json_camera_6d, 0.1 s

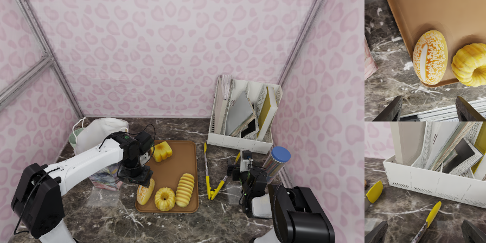R 262 179 838, -2 -51 86, 100 -6 -2, 93. L -174 250 735, 5 75 66, 97 13 -22, 70. Camera 810, 2 -71 -71
{"right": {"position": [0.262, 0.179, 0.838], "rotation": [-0.060, -0.860, -0.508, 0.998, -0.060, -0.017], "gripper": 0.093}, "left": {"position": [-0.174, 0.250, 0.735], "rotation": [0.249, -0.646, 0.721, 0.967, 0.129, -0.218], "gripper": 0.070}}

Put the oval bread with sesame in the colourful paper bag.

{"right": {"position": [0.262, 0.178, 0.838], "rotation": [-0.060, -0.859, -0.508, 0.998, -0.059, -0.017], "gripper": 0.093}, "left": {"position": [-0.166, 0.247, 0.746], "rotation": [0.234, -0.673, 0.702, 0.969, 0.104, -0.224], "gripper": 0.071}}
